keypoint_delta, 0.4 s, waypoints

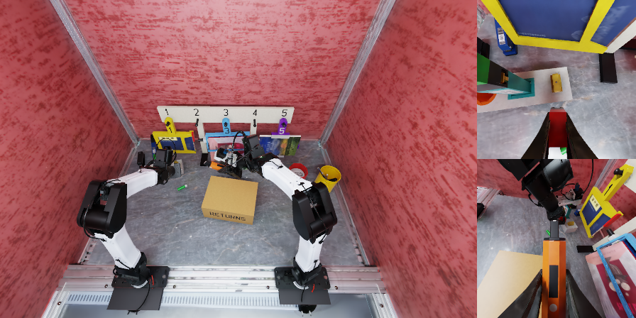R -71 677 504, -84 52 19, 11 -19 98, 28. L -321 801 582, -6 76 64, 100 0 10, 20. Camera 881, 0 77 63, 100 0 0

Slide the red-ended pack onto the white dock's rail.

R500500500503495527497505472 L504502505473499499513499502
